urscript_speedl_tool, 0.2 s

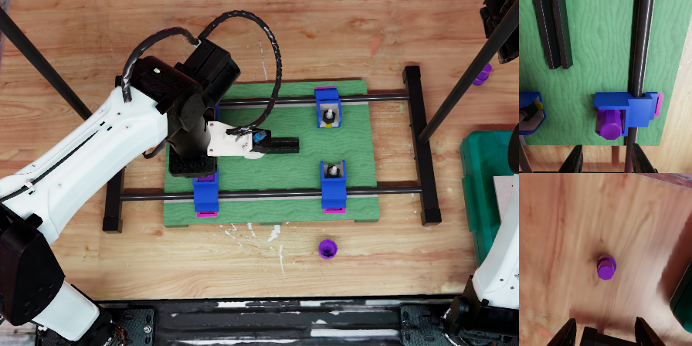R 390 717 467, 12 99 8, 27 5 -96, 49. L -116 731 269, 3 100 1, 2 1 -100, 37. Camera 846, -3 95 32, 100 3 0

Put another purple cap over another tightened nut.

speedl(in_tool([-0.019, 0.016, 0.081, -0.06, -0.03, -0.02]), a=5) # right
rq_move(120) # right
speedl(in_tool([0.000, 0.000, 0.003, 0.00, 0.00, 0.00]), a=5) # left
rq_move(153) # left
